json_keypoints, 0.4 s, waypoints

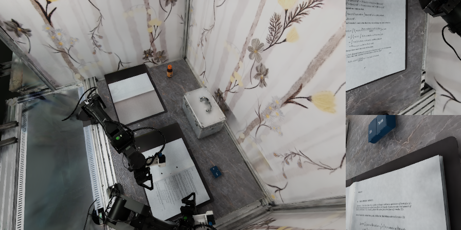R 354 -456 55, 69 50 -53, -4 -70 -71, 95. L 188 -300 175, 14 -68 -72, -2 -72 69, 73. Camera 229 -466 1012, 20 46 -86, 92 -40 0
{"right": {"points": [271.7, -515.8, 118.5, 356.4, -415.7, 95.7, 351.7, -496.4, 13.9]}, "left": {"points": [171.1, -217.8, 260.5, 186.9, -333.6, 206.6, 188.3, -266.3, 142.5]}}

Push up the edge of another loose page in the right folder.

{"right": {"points": [278.6, -508.8, 118.4, 363.7, -408.5, 97.4, 353.4, -484.3, 11.0]}, "left": {"points": [170.4, -218.9, 261.4, 186.9, -333.9, 205.8, 188.1, -264.9, 142.3]}}
